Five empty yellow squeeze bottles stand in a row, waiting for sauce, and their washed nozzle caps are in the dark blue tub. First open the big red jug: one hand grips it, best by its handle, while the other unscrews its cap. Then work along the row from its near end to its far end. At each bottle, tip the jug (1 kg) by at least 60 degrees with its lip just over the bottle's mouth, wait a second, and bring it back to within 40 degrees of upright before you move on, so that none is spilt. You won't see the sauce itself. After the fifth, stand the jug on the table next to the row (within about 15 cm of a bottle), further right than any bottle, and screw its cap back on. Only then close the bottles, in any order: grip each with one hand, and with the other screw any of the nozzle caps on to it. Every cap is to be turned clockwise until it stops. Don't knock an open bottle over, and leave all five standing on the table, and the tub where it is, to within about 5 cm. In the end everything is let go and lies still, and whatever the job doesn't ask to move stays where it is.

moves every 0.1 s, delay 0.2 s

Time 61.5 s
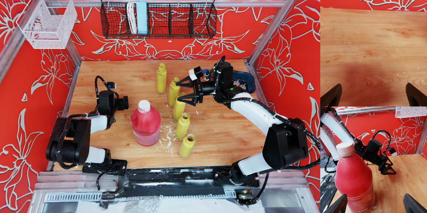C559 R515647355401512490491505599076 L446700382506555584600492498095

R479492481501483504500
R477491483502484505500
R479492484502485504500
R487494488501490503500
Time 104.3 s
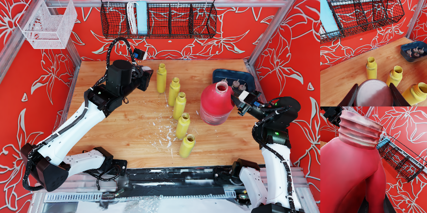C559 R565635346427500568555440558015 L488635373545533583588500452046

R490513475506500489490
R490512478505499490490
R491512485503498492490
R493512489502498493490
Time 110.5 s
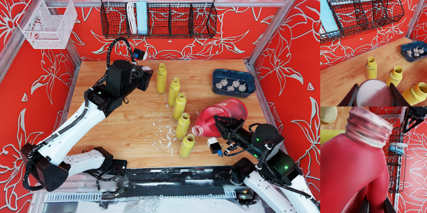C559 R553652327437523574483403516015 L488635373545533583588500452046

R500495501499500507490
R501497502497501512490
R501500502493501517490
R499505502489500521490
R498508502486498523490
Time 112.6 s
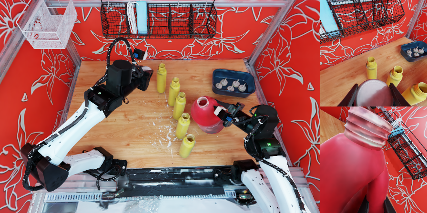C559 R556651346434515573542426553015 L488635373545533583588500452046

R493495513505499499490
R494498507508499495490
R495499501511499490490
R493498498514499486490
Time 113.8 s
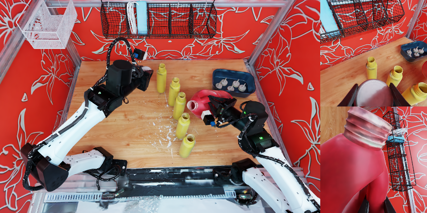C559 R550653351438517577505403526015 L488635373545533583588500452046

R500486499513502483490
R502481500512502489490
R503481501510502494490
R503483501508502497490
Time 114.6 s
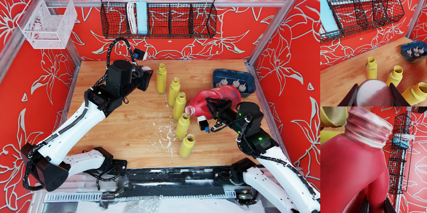C559 R549655350443524579481403516015 L488635373545533583588500452046

R501486500505500501490
R500490500504500501490
R500494501
R500497501
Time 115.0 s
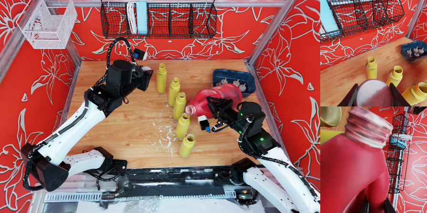C559 R550653350443522579481403513015 L488635373545533583588500452046

R500497501
R500497501
R500497501
R500497501
R500497501
R499497501
R499497501
R499497501
R500497501
R501499502499501506490
R502501503496501510490
R502504503492500517490
R504507503489501522490
R502508503487500525490
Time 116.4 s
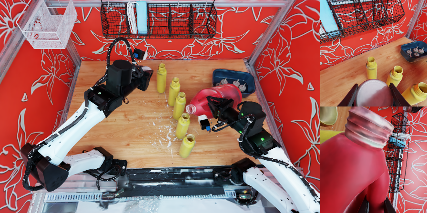C559 R550652350444521580484402515015 L488635373545533583588500452046

R500508502486499527490
R498504501486498528490
R498500502487498529490
R498497502486498529490
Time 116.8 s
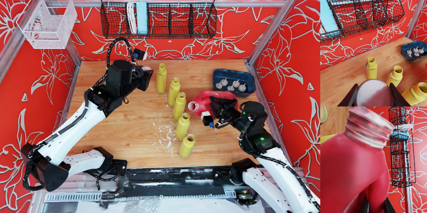C559 R553655351443521579505405529015 L488635373545533583588500452046

R498496502485498530490
R498497502484498530490
R497497502483498530490
R497495511485501529490
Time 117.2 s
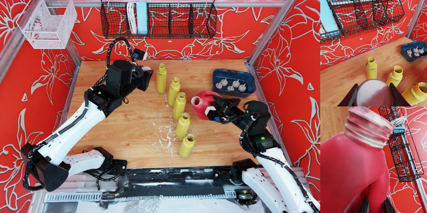C559 R555653352441518579524411538015 L488635373545533583588500452046

R497493520486505527490
R497491533491510522490
R500487541496515517490
R501479542501516514490
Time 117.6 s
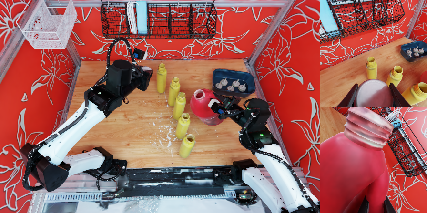C559 R555653356442516579542422547015 L488635373545533583588500452046

R502474539507516508490
R502473535511515503490
R501474525511511503490
R500481514511507498490
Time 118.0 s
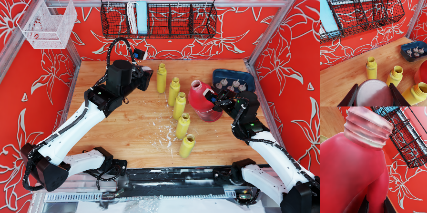C559 R555655368453519586548424543015 L488635373545533583588500452046

R499488506511504492490
R495492503511501487490
R494496503511500484490
R494498502510500482490
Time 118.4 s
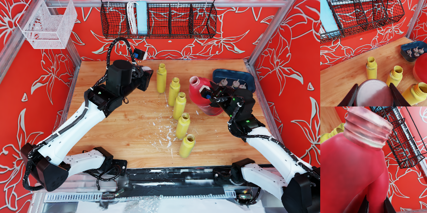C559 R555654372460517590539414533015 L488635373545533583588500452046

R494499502510501480490
R494497502510501479490
R494497502510501478490
R495495503509501478490
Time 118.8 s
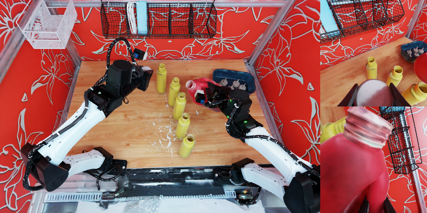C559 R552655371462518591518405526015 L488635373545533583588500452046

R496492503509502477490
R497490503508502479490
R497489503508502481490
R499491504506502487490
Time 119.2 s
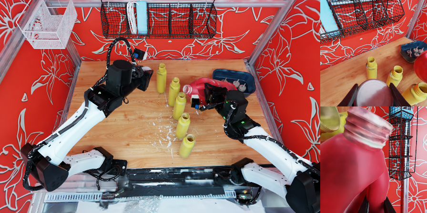C559 R550655371464519591495402519015 L488635373545533583588500452046

R501495504503502492490
R502498504501502496490
R501499503500502498490
R500499503
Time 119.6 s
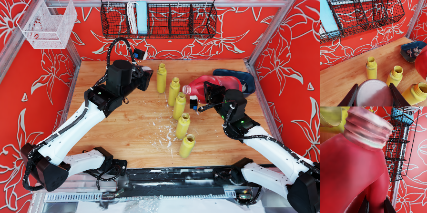C559 R550654371466518592486402514015 L488635373545533583588500452046

R500498503
R500497503
R500497502
R500497501
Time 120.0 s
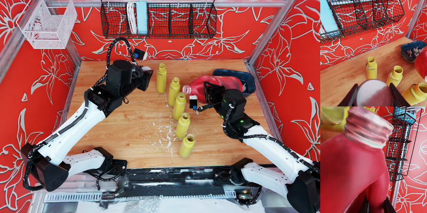C559 R550654372468519593485402515015 L488635373545533583588500452046

hold
hold
hold
hold
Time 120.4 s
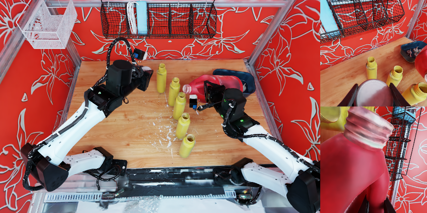C559 R550653372468519593485402514015 L488635373545533583588500452046

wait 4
R501501500499500505490
R502502501498500511490
R504503501496500518490
R503504501495499524490
R505504501494499528490
R505504501494499530490
R504503500493499532490
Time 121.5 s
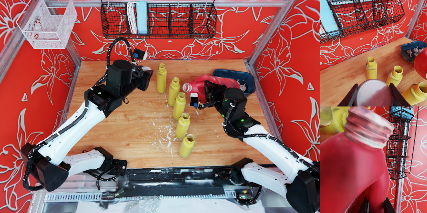C559 R551653372467518592497402518015 L488635373545533583588500452046

R503503499493498533490
R502501498493498533490
R502498498493498534490
R502494497493498534490
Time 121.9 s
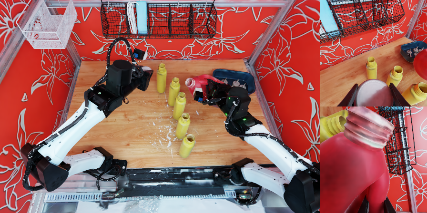C559 R553652374465516592521405524015 L488635373545533583588500452046

R502491497493498535490
R500489500494502533490
R497486504496507531490
R493486509499514525490
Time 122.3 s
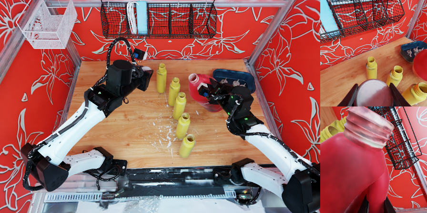C559 R555651374463515592545416532015 L488635373545533583588500452046

R492487514501520520490
R494486517503525516490
R500484519504529515490
R507486518505529509490
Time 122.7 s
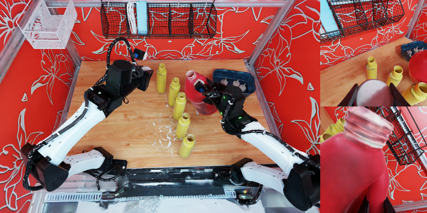C559 R549653377473518595554421530015 L488635373545533583588500452046

R510489515505527504490
R512495508504520497490
R511502504503513490490
R510506501501508485490
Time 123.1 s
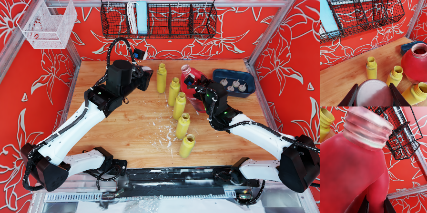C559 R547653382492517598555419518015 L488635373545533583588500452046

R507509500499506482490
R503510500498504480490
R501509500497503479490
R500505500497502478490
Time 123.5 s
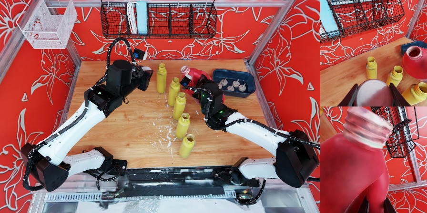C559 R548654383501516599540409515015 L488635373545533583588500452046

R500502500497503477490
R501499500497503475490
R501500500496503473490
R502502499495503474490
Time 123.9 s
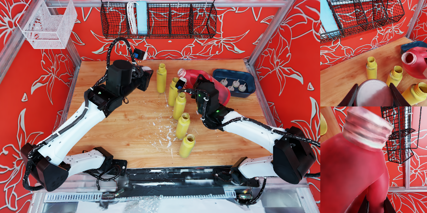C559 R545653384504515599516402514015 L488635373545533583588500452046

R503505499494503476490
R505512498493503481490
R507518498493503486490
R507523497492503489490
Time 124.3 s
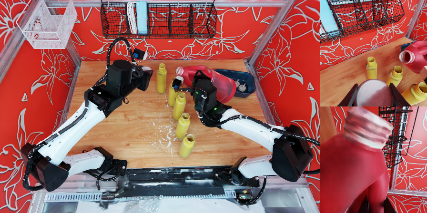C559 R543648384506512599501401512015 L488635373545533583588500452046

R507524497492503491490
R506524497492502492490
R505523497492502493490
R505523497492502493490
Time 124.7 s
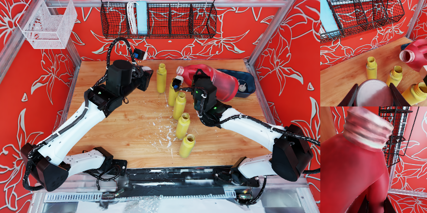C559 R544648384508511599496401512015 L488635373545533583588500452046

R505521497493502494490
R504516497495501496490
R503512498497501497490
R502508498
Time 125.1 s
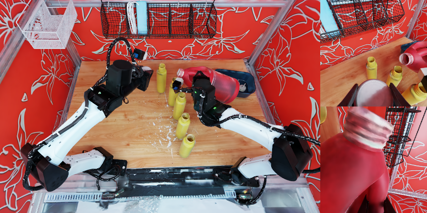C559 R545651384509515598492402516015 L488635373545533583588500452046

R502507498
R502505499
R502503500
R501500500
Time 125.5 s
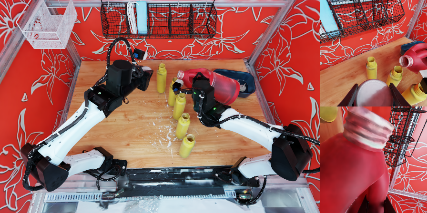C559 R545653384510517598490402518015 L488635373545533583588500452046

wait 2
R501499500501500506490
R502500500502500512490
R503500500504500519490
R503499500506499525490
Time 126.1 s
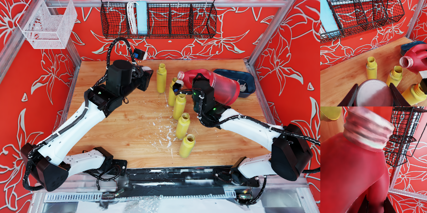C559 R545654383510517598492402518015 L488635373545533583588500452046

R502492501508498530490
R502484502510498534490
R502474502512498537490
R502468501513498538490
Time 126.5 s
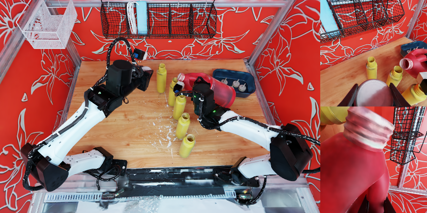C559 R547659383509520598508402519015 L488635373545533583588500452046

R502462500514497540490
R502458499515497540490
R502454499516497541490
R502452499516497542490
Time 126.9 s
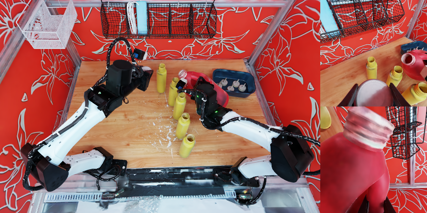C559 R548657383506518598531406515015 L488635373545533583588500452046

R499449503516495543490
R497446506517493543490
R489445519517489536490
R481441529517485530490
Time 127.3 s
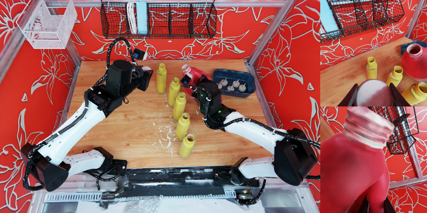C559 R549654384503516599552416512015 L488635373545533583588500452046

R474438537518483526490
R475439529518485524490
R472436529519483523490
R471435531519481521490
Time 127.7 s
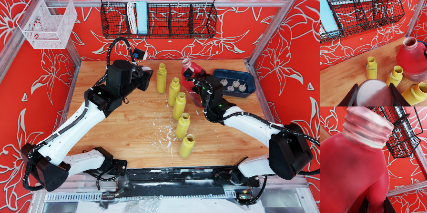C559 R547653393496516599558420516015 L488635373545533583588500452046

R476436527519484521490
R477433527519484520490
R475431528519483519490
R477431523519485519490
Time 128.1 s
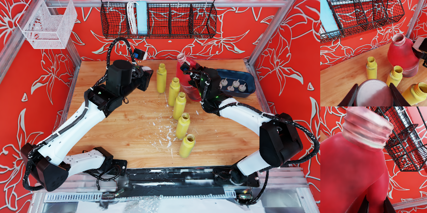C559 R542653401486516598559422522015 L488635373545533583588500452046

R475430528519483518490
R475431527518482517490
R479432522518485517490
R480439517518486509490
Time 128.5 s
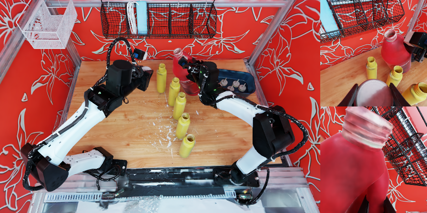C559 R537651410477514596559423526015 L488635373545533583588500452046

R479446512518487502490
R481452510518489495490
R483457507518492491490
R486459502517494488490
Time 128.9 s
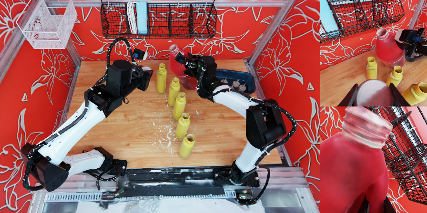C559 R533652415470514594550418528015 L488635373545533583588500452046

R486460501517495486490
R487458501517496486490
R484457501517496485490
R484456502517496485490
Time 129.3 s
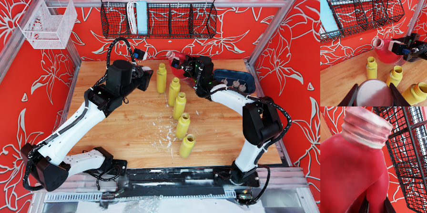C559 R532658416472520594528408528015 L488635373545533583588500452046

R485454503516496486490
R488452504516497491490
R490453504515497491490
R490455504514498489490
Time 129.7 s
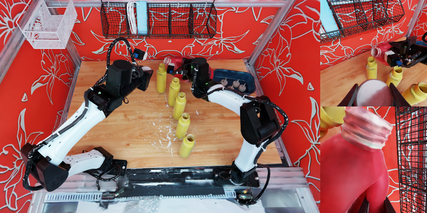C559 R530661415474524593508404527015 L488635373545533583588500452046

R490456505513498491490
R490461504512497490490
R490467504510497490490
R492469504509497494490
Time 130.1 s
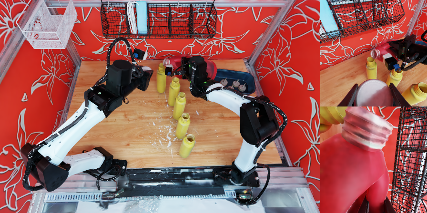C559 R529659415477524594493403523015 L488635373545533583588500452046

R492471503508497497490
R493473503508497500490
R493474503507497501490
R493474503507497501490
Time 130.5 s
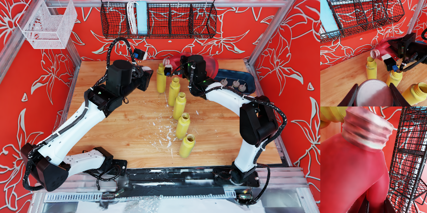C559 R528658415478524595485403521015 L488635373545533583588500452046

R493474503507497501490
R493475502507497502490
R494477502506498503490
R495479501506498504490
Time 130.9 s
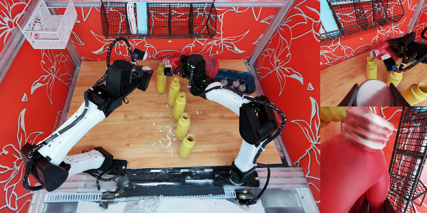C559 R528657416478524595483404520015 L488635373545533583588500452046

R496481501505498504490
R498486500504499504490
R499489500504499503490
R500489500503500503490
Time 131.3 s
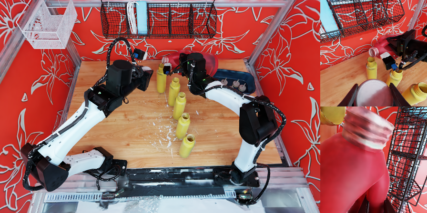C559 R527654416476522595483403518015 L488635373545533583588500452046

R500490500503500503490
R500490500503500503490
R500490500503500503490
R500490500503500503490
R501490500503500503490
R501490500503500503490
R501490500503500503490
R501490501503501502490
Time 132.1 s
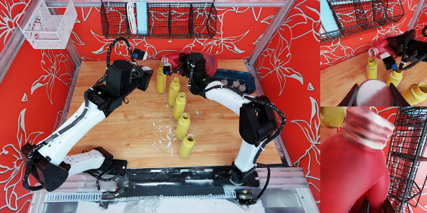C559 R526654416475522594483403518015 L488635373545533583588500452046

R501490501503501502490
R501490501504501502490
R503491501503501507490
R504492502502501511490
R505493502501501518490
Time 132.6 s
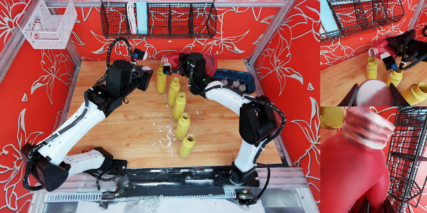C559 R526654416475522594484403518015 L488635373545533583588500452046

R505494501500500524490
R508494502499500528490
R510495501498500529490
R511493500497500530490
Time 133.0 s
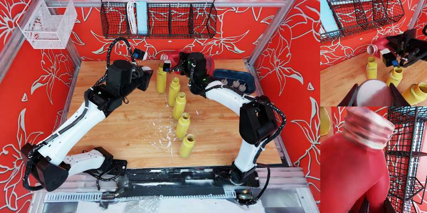C559 R526652417473518594502402519015 L488635373545533583588500452046

R510489499497499531490
R508480498497499532490
R507472497498499533490
R507461496498499534490
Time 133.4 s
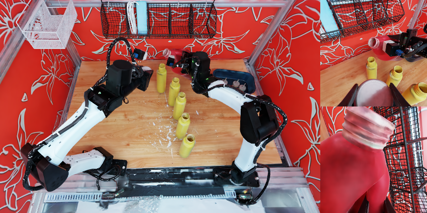C559 R529652418471517594523406524015 L488635373545533583588500452046

R507453496499498535490
R515448491498496535490
R522446487498494534490
R531457479498492529490
